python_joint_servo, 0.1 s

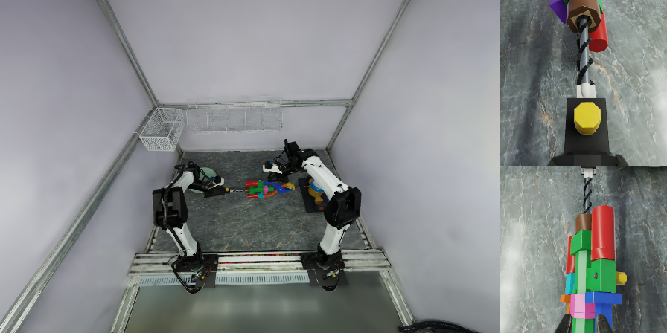R joints 19 107 101 -68 -43 -68, 344 -64 209, -2 71 -70, 100 4 1, 16. L joints 6 107 74 -59 53 96, 336 201 108, 3 -81 -59, -100 -2 -3, 30. Camera -108 38 889, 62 0 -78, -2 -100 -1
right.servo_j([0.330, 1.866, 1.758, -1.190, -0.744, -1.186])
right.gripper.move(0.016)
left.servo_j([0.097, 1.869, 1.289, -1.031, 0.929, 1.679])
left.gripper.move(0.030)

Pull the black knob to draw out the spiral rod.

left.servo_j([0.152, 1.915, 1.322, -1.116, 0.865, 1.747])
left.gripper.move(0.000)
